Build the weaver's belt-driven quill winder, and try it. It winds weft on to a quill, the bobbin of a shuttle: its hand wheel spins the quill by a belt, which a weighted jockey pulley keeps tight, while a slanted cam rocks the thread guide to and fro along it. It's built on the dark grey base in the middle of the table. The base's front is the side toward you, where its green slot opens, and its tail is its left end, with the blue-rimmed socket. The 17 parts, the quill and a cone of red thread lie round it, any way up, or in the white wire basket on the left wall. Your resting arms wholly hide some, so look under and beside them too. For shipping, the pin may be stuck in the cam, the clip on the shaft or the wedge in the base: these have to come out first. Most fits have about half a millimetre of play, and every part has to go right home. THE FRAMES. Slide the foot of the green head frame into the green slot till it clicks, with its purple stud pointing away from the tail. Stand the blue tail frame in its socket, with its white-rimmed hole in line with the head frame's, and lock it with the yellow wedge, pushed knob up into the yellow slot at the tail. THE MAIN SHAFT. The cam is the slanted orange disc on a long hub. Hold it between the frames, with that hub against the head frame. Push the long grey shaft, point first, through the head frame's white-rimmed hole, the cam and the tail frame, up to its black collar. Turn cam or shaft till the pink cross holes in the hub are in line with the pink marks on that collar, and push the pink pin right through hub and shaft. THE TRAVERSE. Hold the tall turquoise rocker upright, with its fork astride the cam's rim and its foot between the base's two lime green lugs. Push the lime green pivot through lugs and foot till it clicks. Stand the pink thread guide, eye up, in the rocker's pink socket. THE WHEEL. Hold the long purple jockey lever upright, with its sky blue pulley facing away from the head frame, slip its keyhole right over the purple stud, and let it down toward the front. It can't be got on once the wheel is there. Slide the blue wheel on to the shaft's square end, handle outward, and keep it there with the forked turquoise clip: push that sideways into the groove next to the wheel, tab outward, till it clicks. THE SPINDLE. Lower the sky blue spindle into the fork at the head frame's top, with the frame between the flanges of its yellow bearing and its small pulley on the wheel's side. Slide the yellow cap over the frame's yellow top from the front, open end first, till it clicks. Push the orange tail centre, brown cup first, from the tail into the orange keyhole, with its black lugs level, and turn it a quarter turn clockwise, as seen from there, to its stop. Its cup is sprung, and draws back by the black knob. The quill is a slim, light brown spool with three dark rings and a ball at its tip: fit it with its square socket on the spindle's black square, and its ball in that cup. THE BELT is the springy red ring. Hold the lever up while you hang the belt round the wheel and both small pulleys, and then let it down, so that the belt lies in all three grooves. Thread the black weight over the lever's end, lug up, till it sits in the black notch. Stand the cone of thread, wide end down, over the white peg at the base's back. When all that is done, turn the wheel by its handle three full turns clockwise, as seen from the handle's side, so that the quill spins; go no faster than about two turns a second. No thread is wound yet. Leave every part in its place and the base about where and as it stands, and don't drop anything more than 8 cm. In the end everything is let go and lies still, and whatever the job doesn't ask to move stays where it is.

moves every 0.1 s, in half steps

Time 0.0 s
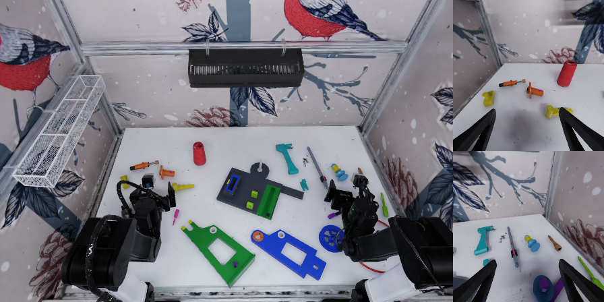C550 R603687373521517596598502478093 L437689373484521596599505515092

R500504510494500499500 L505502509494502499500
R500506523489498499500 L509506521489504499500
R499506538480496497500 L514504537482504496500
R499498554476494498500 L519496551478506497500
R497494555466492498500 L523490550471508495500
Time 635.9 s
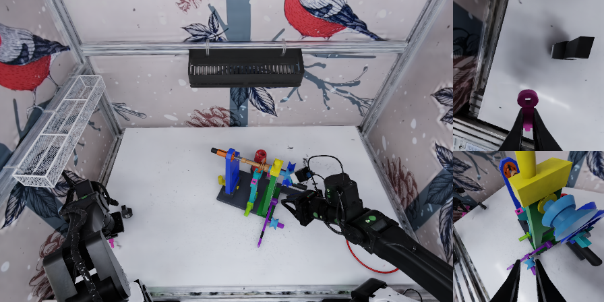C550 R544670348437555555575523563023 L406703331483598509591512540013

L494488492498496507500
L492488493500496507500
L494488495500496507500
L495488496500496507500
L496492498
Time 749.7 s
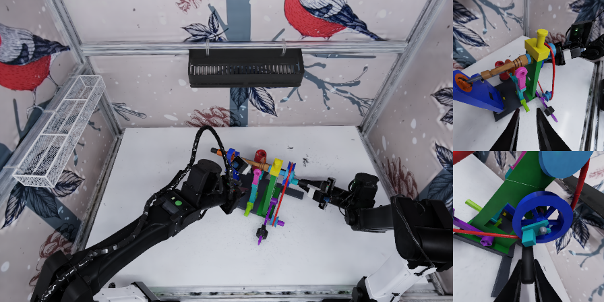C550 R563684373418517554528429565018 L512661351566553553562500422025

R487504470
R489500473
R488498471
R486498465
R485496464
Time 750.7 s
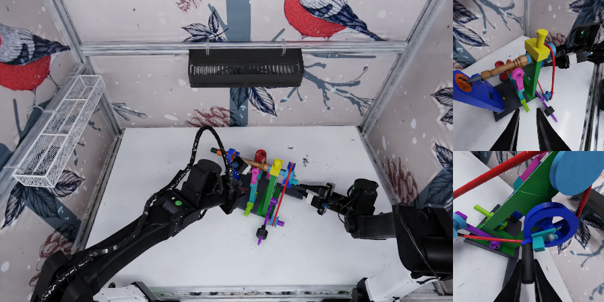C550 R561684368418518555528430565018 L512661351566553553562500422025

R493496485
R494496489
R497498492
R496498495
R496498495
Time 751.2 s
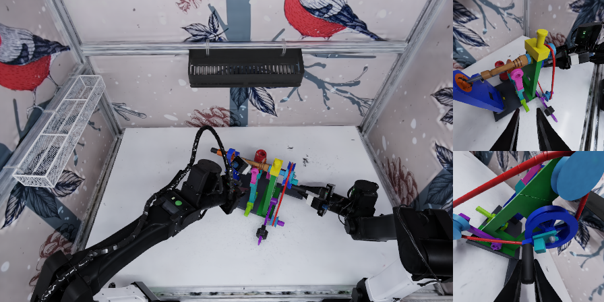C550 R561683367418517554528429565018 L512661351566553553562500422025

R496500495
R498500497
hold
hold
hold
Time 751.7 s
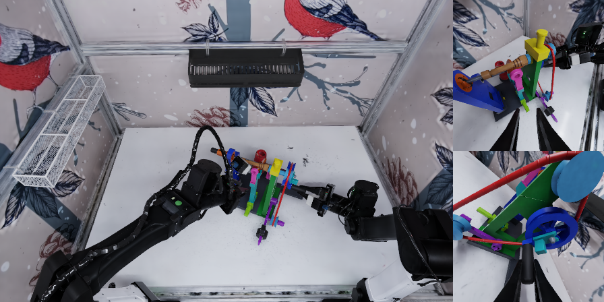C550 R560683367417517554528429565018 L512661351566553553562500422025

hold
hold
hold
hold
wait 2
R502502503
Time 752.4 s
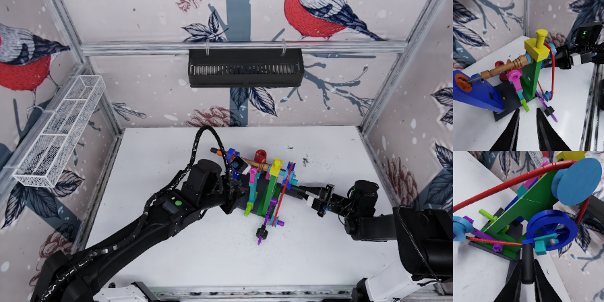C550 R560683366416516552527429565018 L512661351566553553562500422025

R504502505
R504502505
R499498496499504498500
R497492487500506497500
R494480479500506497500
R493472475499506498500
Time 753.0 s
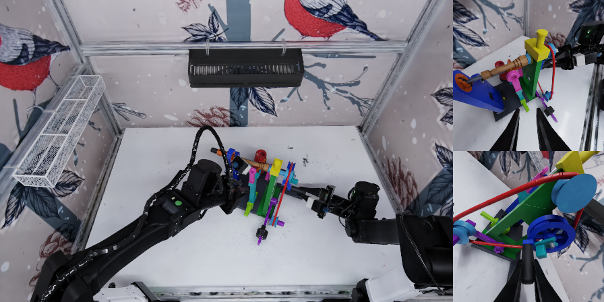C550 R559681364417516553527428564018 L512661351566553553562500422025

R494466479499506498500
R495462484
R502458493494506499500
R507450502494506499500
R511446517493506500500
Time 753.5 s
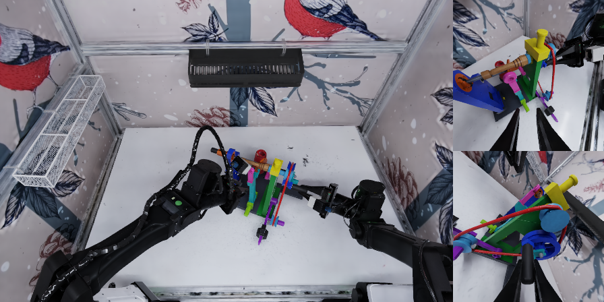C550 R558672361417516554527427563018 L512661351566553553562500422025

R516442531496504501500
R523448546496504501500
R528454556
R532466568500506500500
R535486572500506497500
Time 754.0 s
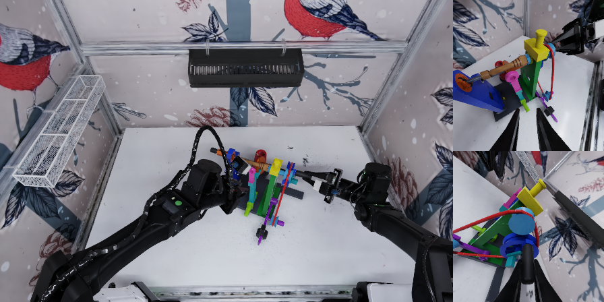C550 R561663368416516552527429565018 L512661351566553553562500422025

R534508570500506497500
R534522567499508496500
R531540560500508497500
R527552552500508497500
R522566539502508496500
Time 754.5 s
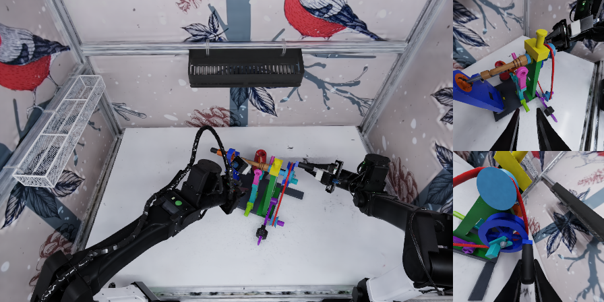C550 R565668379417516553528429565018 L512661351566553553562500422025

R515574526499506496500
R505574506
R497576490
R491564472503504498500
R486552463505504496500
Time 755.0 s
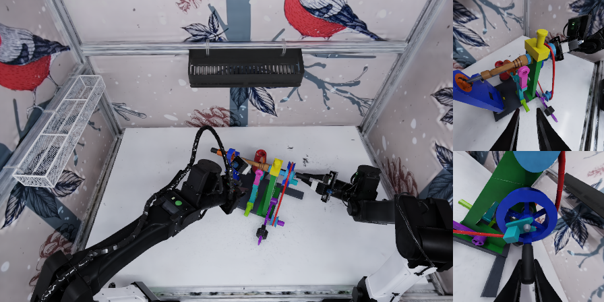C550 R564681376417517553527430566018 L512661351566553553562500422025

R482532453506504498500
R479518450505506496500
R482500453503508498500
R484492457499508498500
R488484464497506500500
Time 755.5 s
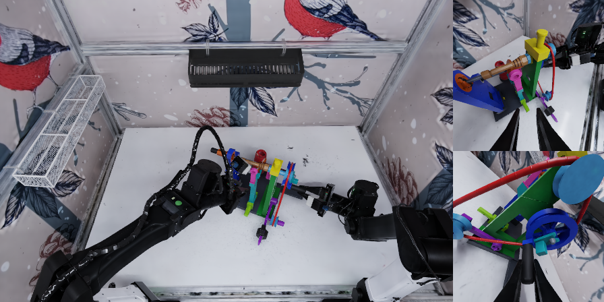C550 R560683366417516553527428564018 L512661351566553553562500422025

R490478467497506500500
R493472475496506501500
R494466479496504501500
R499462488493506500500
R501456494493506500500
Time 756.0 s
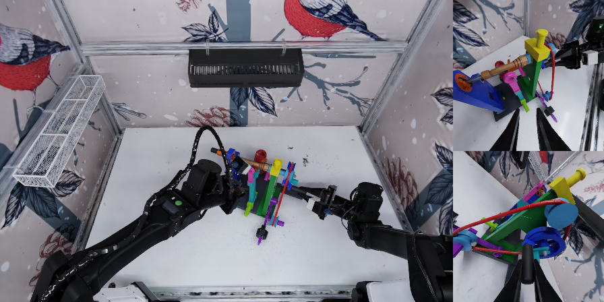C550 R558675361417515554527426562018 L512661351566553553562500422025

R506452508492506499500
R512444519493504500500
R518446534493504500500
R524448547
R531456560
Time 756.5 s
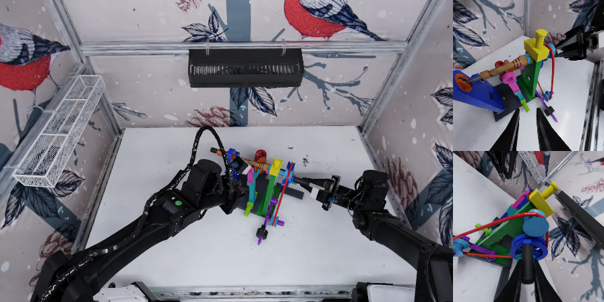C550 R559665364417516553527429565018 L512661351566553553562500422025

R534472570
R535494572
R534508570502506496500
R532528564502508496500
R531542560502508496500
